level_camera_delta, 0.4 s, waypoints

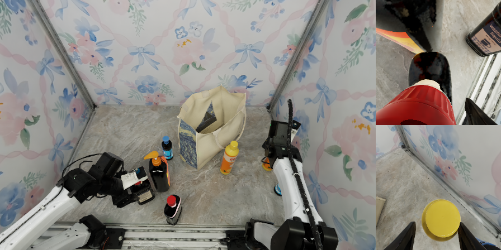R 389 645 422, 54 65 54, 71 -1 -70, 52. L -211 722 260, 44 88 18, 43 -2 -90, 69. Camera 856, 0 77 64, 100 0 0

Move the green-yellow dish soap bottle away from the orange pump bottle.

R455458469495470503499 L503501509502497501439
